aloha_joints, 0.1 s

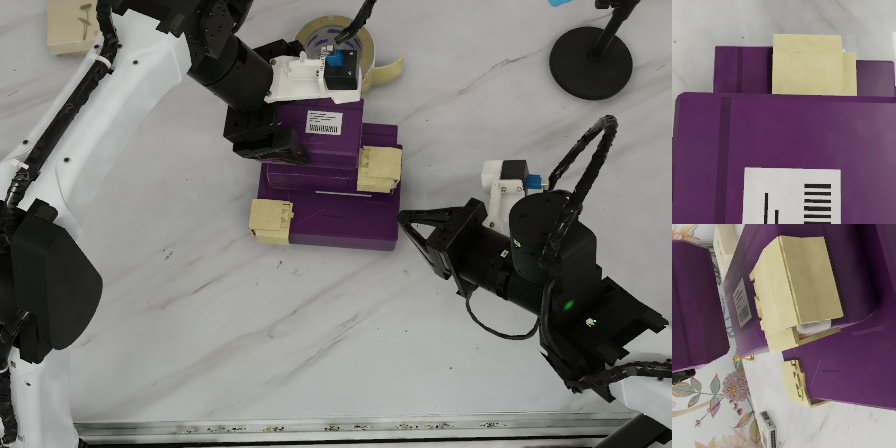R joints 31 65 26 13 -17 82, 269 -82 135, 58 69 -43, -27 -33 -90, 0. L joints -25 122 118 -74 32 67, 372 30 162, -7 -54 -84, -99 11 2, 72. Camera -1 5 851, 35 -1 -94, -2 -100 0
[-0.442, 2.130, 2.056, -1.297, 0.557, 1.177, 0.76, 0.544, 1.132, 0.450, 0.224, -0.290, 1.430, 0.00]

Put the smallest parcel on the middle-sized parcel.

[-0.439, 2.122, 2.049, -1.285, 0.546, 1.178, 0.63, 0.544, 1.132, 0.450, 0.224, -0.290, 1.430, 0.00]
